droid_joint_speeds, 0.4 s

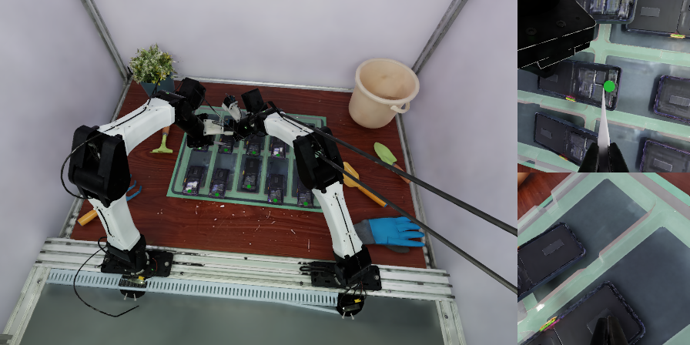R joints 32 141 112 -22 -22 -5, 481 76 32, 27 60 -75, 74 -63 -24, 0. L joints -19 107 84 -50 13 64, 383 134 106, 19 -31 -93, -98 -11 -16, 8. Camera -147 -45 872, 48 1 -88, 6 -100 2

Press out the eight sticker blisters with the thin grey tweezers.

[0.00, -0.11, 0.01, -0.04, 0.00, 0.00, 1.00, 0.04, -0.01, 0.05, -0.09, 0.06, 0.06, 1.00]
